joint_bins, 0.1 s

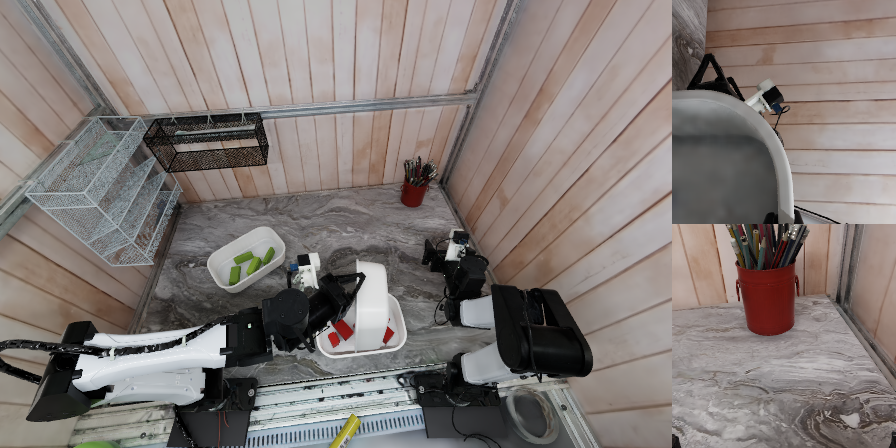R joints -7 87 14 63 -4 2, 371 -338 127, 98 -5 -18, -6 -100 -5, 95. L joints -76 68 46 13 -26 -88, 168 -60 304, 63 -76 -13, 1 -16 99, 6. Camera -88 -21 805, 63 1 -78, -1 -100 -3

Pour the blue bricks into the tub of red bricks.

128 128 128 128 128 128 255 130 123 120 136 130 125 0
